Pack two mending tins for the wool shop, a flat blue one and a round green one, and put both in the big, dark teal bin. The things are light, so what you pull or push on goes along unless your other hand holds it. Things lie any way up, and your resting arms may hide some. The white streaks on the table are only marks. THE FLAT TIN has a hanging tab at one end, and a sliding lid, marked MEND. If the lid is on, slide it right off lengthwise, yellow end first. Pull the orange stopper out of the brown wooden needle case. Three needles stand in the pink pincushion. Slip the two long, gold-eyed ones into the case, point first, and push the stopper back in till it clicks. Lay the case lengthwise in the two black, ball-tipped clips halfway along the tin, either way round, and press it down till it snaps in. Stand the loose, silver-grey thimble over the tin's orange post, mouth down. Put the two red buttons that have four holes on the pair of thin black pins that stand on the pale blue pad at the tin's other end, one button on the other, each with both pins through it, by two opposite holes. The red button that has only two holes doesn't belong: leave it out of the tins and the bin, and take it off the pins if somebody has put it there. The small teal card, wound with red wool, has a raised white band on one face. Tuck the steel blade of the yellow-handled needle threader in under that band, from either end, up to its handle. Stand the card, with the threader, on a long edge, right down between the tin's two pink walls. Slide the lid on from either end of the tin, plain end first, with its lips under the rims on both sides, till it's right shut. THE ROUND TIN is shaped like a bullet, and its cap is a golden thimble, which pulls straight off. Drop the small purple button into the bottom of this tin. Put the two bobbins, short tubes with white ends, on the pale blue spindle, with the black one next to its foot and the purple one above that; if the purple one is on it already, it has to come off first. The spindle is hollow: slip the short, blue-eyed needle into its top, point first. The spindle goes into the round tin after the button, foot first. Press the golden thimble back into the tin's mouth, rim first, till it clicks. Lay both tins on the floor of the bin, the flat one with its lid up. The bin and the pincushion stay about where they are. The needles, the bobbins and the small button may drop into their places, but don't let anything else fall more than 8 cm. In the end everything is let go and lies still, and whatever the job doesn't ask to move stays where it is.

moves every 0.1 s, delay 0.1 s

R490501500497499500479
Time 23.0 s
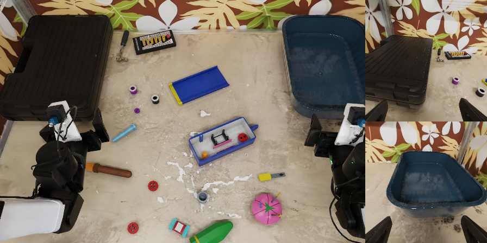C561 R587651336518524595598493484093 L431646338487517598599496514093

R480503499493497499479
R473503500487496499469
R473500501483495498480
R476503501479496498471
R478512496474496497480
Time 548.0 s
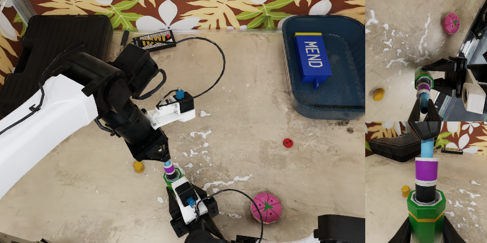C561 R490658297453527584587498549039 L487635304543588481547460421010

R499497500 L502504500
R499497500 L502504500
R499497500 L501503501
R499497500 L502503500
R499497500 L502503500
R499497500 L502504500
R499497500 L502504500
R499497500 L502503500
R499497500 L502503500
R499498500 L502503500
R499497500 L502503500
R499496500 L502504500
R498495500500500502490 L502503501
R498495500 L502503501
R498494500500500503490 L502503501
R498494500500500503490 L502503501
R498494500500500503490 L502503501
R498494500500500503490 L502503501
R498494500500500503490 L502503501
R498494500500500503490 L502503501
R498494500500500503490 L502503501
R498494500500500503490 L503503501
R498494500501500503490 L503503501
R498494500 L503503502
R498494500 L503503502
R498495500 L503503501501502499491
R502509499499499495490 L502500503
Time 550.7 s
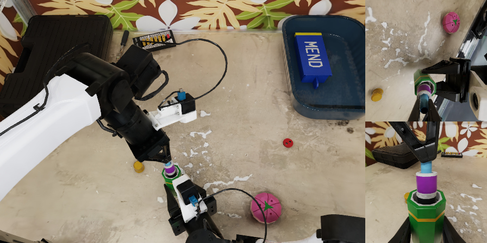C561 R489654298452523585587504548039 L487636303542588479547459421011

R502508499499499495490 L501500503
R502508499499499495490 L501500503
R502508499499499496490 L501500503
R502508499500499496490 L502500503
R501507499500499496490 L502499503
R501506498500499497490 L501499502
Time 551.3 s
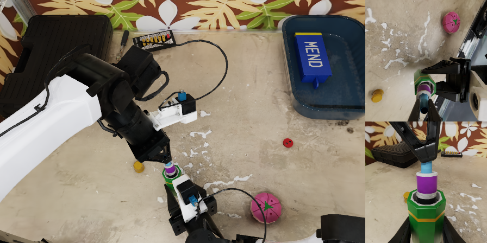C561 R490654298453524585588503548039 L487636303542588480546460421011

R501506498500499497490 L501499502
R501506498500499497490 L502499502
R501505499 L501498502
R501505499 L501498502
R501505499 L501498502
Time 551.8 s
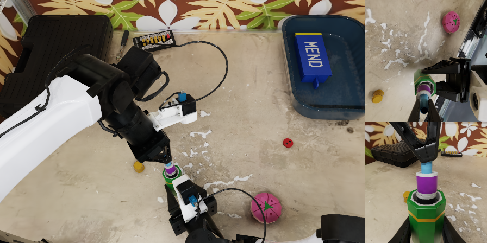C561 R490655298453524585588502548039 L488637303542588480545460420011

R501504499 L501498501
R501504499 L501498501
R501504499 L501498501
R501504499 L501498501
R501504499 L501498501
R501504499 L500498501
R501504499 L500498501
R501504500
R501504500 L500498501
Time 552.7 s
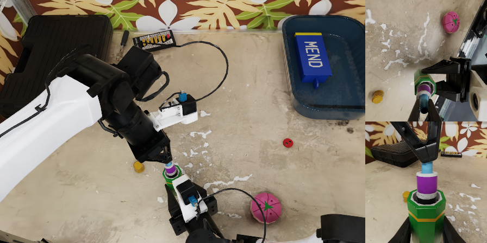C561 R490655298453524585588502548039 L488637303542588480545460420011

R501504500 L500498500502499501490
R500504499 L500497499504499501490
R500504499 L500497498506499502490
R500504499 L500498497507498503490
R501505500 L500498497507498503490
R501506500 L500499497507497503490
R501506500 L500499497506497503490
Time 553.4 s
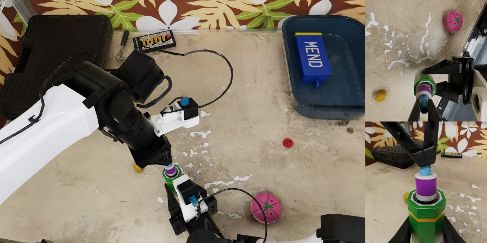C561 R490654298452523585587503548039 L488637302540591487545468416011

R501506499 L501499497505497502490
R501506499 L500501498502497502490
R501505500 L500502498
R501505500 L500503498
R501505500 L500504498
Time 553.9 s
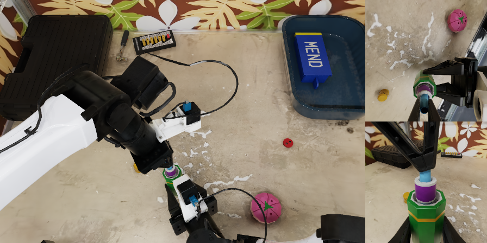C561 R490655298453524585587502548039 L488638301538592491546472415011

R500503499 L500505497
L500506497
L500506496
L500505496
L500504497
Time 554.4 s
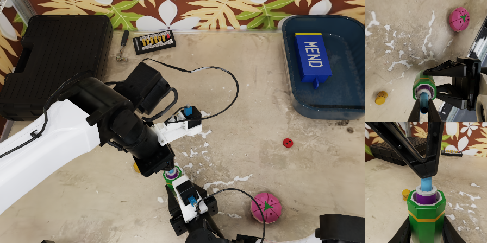C561 R490656298453525584587501549039 L489641301538592491546473415011

L500504497
L499503497
L499503497
L499501497
L499500498
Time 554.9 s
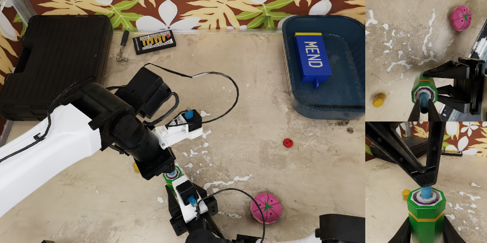C561 R490656298453525584587501549039 L489642300538592491546473415011

L499499498
L499499498
L499499498
L499499498
L499499498
L499499498
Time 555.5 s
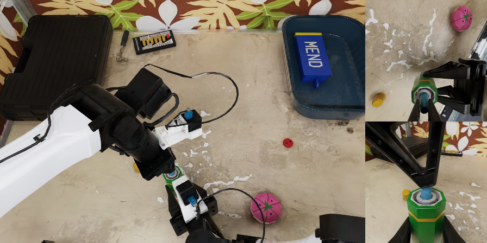C561 R490656298453525584587501549039 L489642300538592492547473416010

L499499498
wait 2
L501501499
L502502498500501499490
L502504498
L502505498
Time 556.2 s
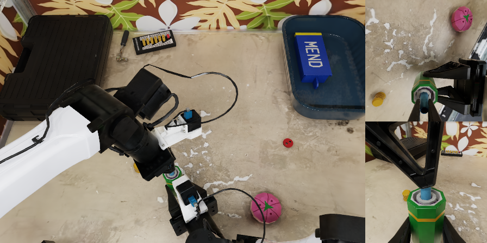C561 R490656298453525584587501549039 L489643300538592493548473416010

L502504499
L502503499
L501502499499500499514
L501501499499500499508
L501501499499500499506
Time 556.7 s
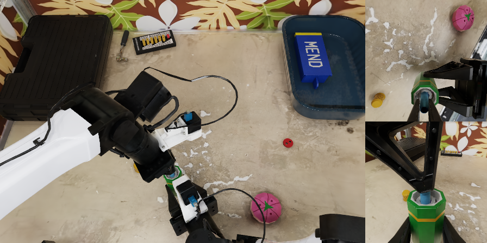C561 R491655298454524585588501547039 L487644300535593493549476416019

R498501499 L506497498499501497500
R498501499 L507497498498501496500
R498501499 L506497498498501496500
R498501499 L506497499499501496500
R498501499 L506497499499501497500
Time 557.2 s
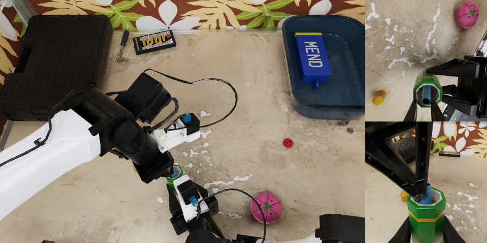C561 R491655298454524585588501547039 L488644300536593493548475416018

R498501499 L505498500
R498501499 L501489503
L498480507
L493473510501499500500
L487472511
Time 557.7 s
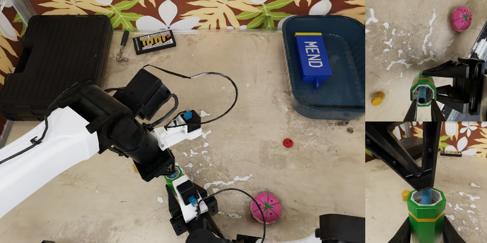C561 R490656298453525585588501548039 L489639301540592494548474416018

L476495509501495505519
L469515507502492508519
L467527505503491510510
L465531508507490511500
L467530514510488510500
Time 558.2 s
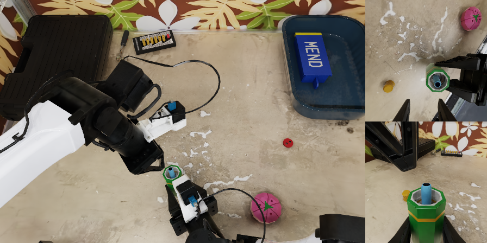C561 R490655298453525585587501548039 L480642303534594497556477421036

L468529516511487510500
L470527518511487510500
L473524519511488509500
L476521518510489508500
L479517516509490507500
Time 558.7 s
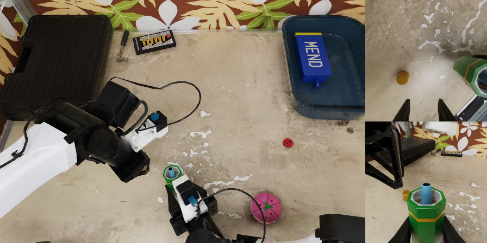C561 R490655298453525585587501548039 L469654306524597509569489428036

L483512514508492506500
L486510512507494505500
L488509511506495505500
L489510509505496504500
L490510508504496504500
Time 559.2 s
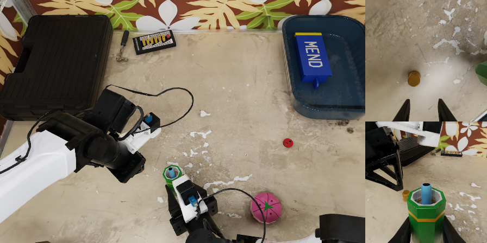C561 R490655298453525585587501548039 L467658308521597515572494431036

L490510507504496504500
L490510507503496504500
L491510506503497504500
L491508505502497504500
L492506504502497504500
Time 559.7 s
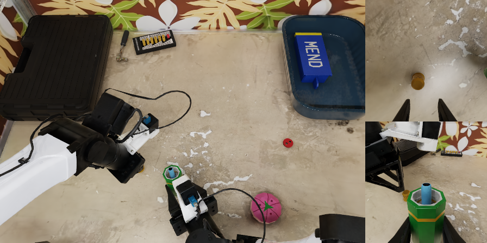C561 R490656298453525585587501548039 L466660309521596517573496432036

L492505504501497504500
L492505503501498504500
L492505502501498504500
L493505501500498503500
L495504501
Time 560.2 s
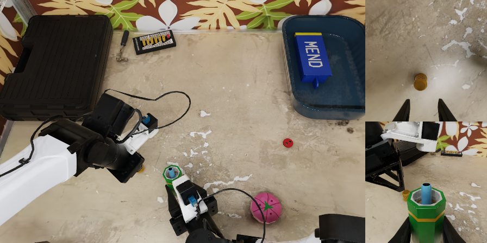C561 R490656298453525585587501548039 L464661310519596518574498433036

L498502501
hold
hold
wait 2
L503508502
L505514503500502500500
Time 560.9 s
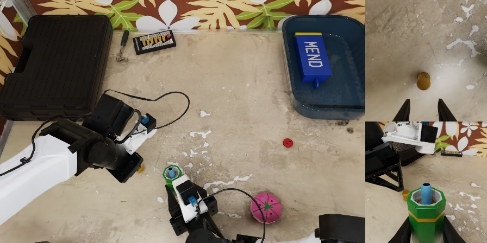C561 R490656298453525585587501548039 L464662311517597519575499434036

L506516503
L505514503
L505510505
L505509504
L505507503
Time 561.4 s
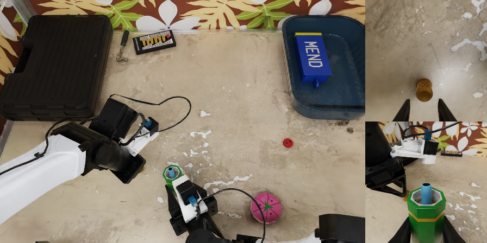C561 R490656298453525585587501548039 L464668312517597518575499434036

L504506502
L504506501
L504508500
L503509500
L503506500
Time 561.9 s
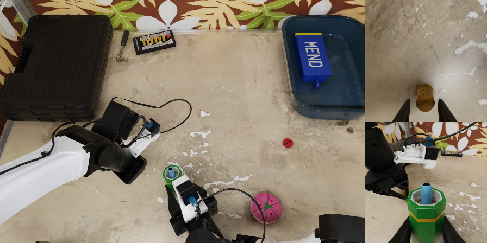C561 R490656298453525585587501548039 L464671312517597518575499434036

L503502501
L504500501
L503500500
L503500499
L503500499
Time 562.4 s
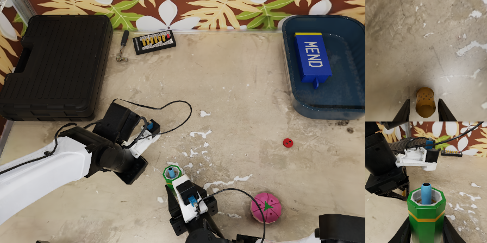C561 R490656298453525585587501548039 L465672312517597519575499433036

L502500499500501501476
L501500499500501501476
L500500500500500500487
L500500500500500500491
L500500500500500500491
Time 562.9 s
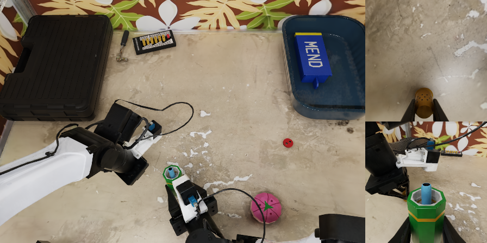C561 R490656298453525585587501548039 L465672312517597518574500433023

L500500500500500500491
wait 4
L500485500
L500471500
L511454496498507497490
L522441493497513494490
L529439487494520492490
L532444478490524491490
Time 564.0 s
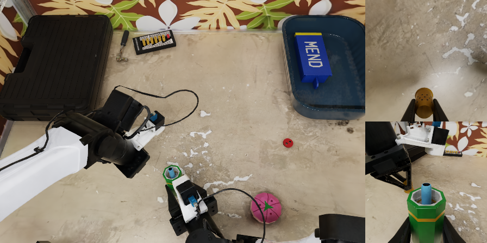C561 R490656298453525585587501548039 L470658313521596517569497427023

L531449472487526491490
L532452470485527491490
L531456469485527492490
L530457469485526492490
L523472471488520493490
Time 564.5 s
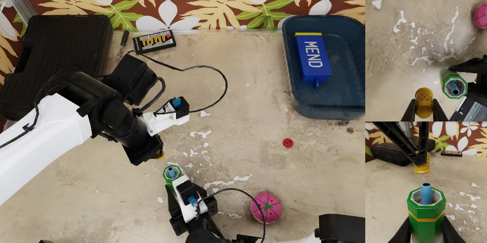C561 R490656298453525585587501548039 L485637308534594497541482411023

L515485474490514495490
L507496478492509497490
L504500485494506497490
L504502490496504497490
L504504491497503497490
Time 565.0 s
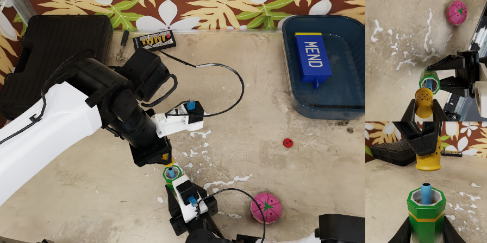C561 R490656298453525585587501548039 L487636304534593489534477409023

L504506491497503497490
L504503492497503497490
L504499495498503497490
L504497495499502496490
L504497495499502497490
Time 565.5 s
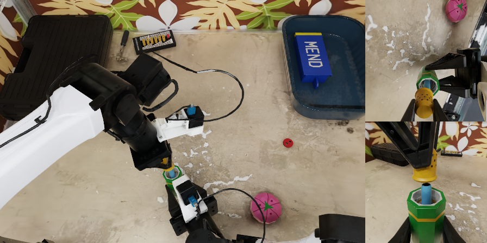C561 R490656298453525585587501548039 L487638302534593487534475409023

L504498495498502497490
L504497495498502497490
L503497496499502497490
L502498497
L501498498
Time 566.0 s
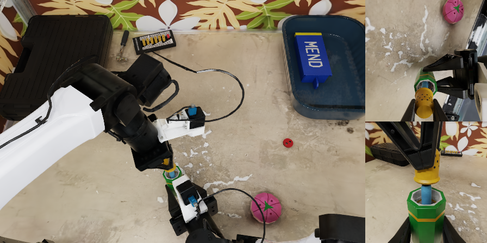C561 R490656298453525585587501548039 L488638302535592486532474409023

L500499498
hold
hold
hold
L499498500
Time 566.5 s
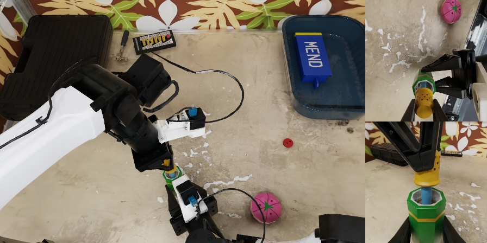C561 R490656298453525585587501548039 L488638301536592485531473409023

hold
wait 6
L500503500
L500506499
L501507498
L502506499
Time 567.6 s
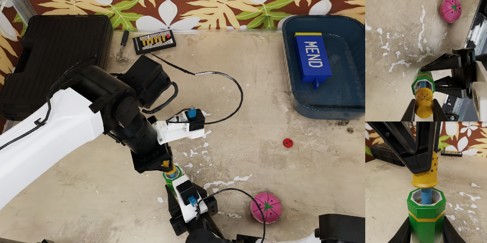C561 R490656298453525585587501548039 L488639300535592484531473409023

L503504501
L502503501
L502502501
L502502501
L502502501
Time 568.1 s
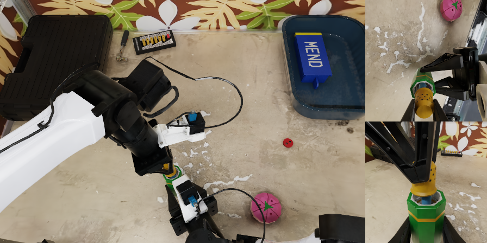C561 R490656298453525585587501548039 L488640300536592485530473409023

L501502501
hold
hold
hold
hold
L502501501
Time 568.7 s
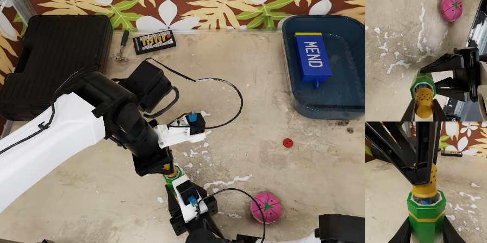C561 R490656298453525585587501548039 L488641300536592485530473408023

L502502501
L501503501
L501503502
L500504501
L501503501
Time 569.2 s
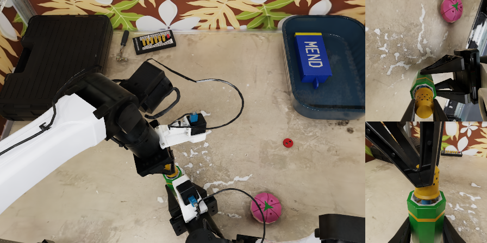C561 R490656298453525585587501548039 L489641300536592486530474408023

L500504500
L500504500
L500504501
L500503501
L501503501
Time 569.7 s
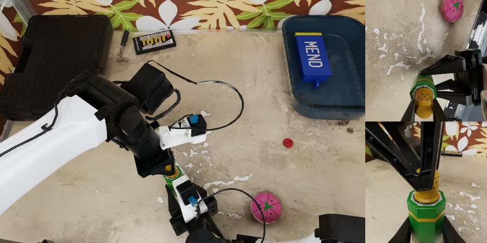C561 R490656298453525585587501548039 L489642300536592485530473409023

L500504500
L500504500
L500504500
L500503500
L500503500
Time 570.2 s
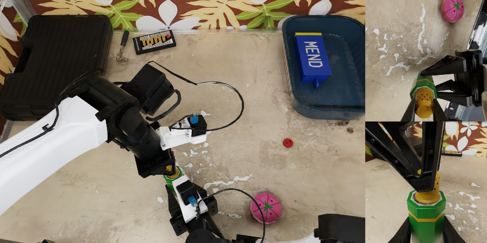C561 R490656298453525585588501548039 L489643300537592486531473409023

L500503500
L500503500
L500503500
L500502500
R499498500
R499498500
R499498500
R499498500
R499498500
R499498500
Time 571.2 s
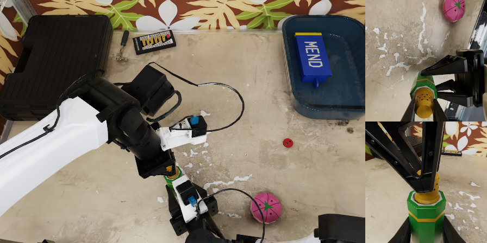C561 R490656298453525585588500548039 L489643300536592486531474409023

R499498500
R499498500 L499500501500502500490
R499498500 L499500502501504500490
R499498500 L499501502501503500490
L499502502501503500490
L500503501
L501504500
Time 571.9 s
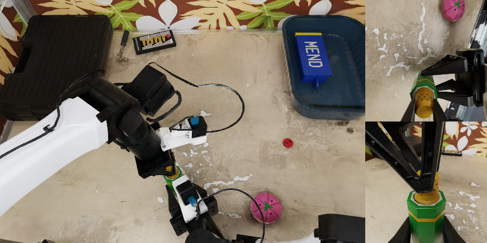C561 R490656298453525585588500548039 L489643300536592486530474408023

L501505499
L501505499500501500490
R499496500500500502490 L501507498
R499494501500501502490 L500507498499500501490
R498492501500501503490 L499508498
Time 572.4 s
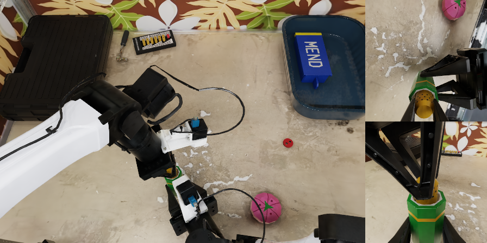C561 R490656298453525585588500548039 L489645299536592486529474408023

R497489501501501505490 L499509497498500502490
R497488502501501506490 L498508497
R497487502501501506490 L498506497
R496486502501501506490 L498506497
R496486501501501506490 L498506497
R497489501501501505490 L498504498
R498492501500501504490 L498501500499500501490
R499495501500500502490 L499499502500500500490
R499496500 L499497503
R499496500 L499498502
R499496499 L499497502
R499496500 L499497503
R499496500 L499497503
R499496500 L499497503
R499496500 L499497503
R499496500 L499497503
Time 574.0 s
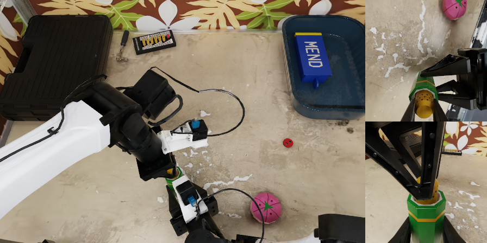C561 R490656298453526585588500548039 L489645299536592486530474408023

R499497500 L500498503
R499498500 L500499502
hold
hold
hold
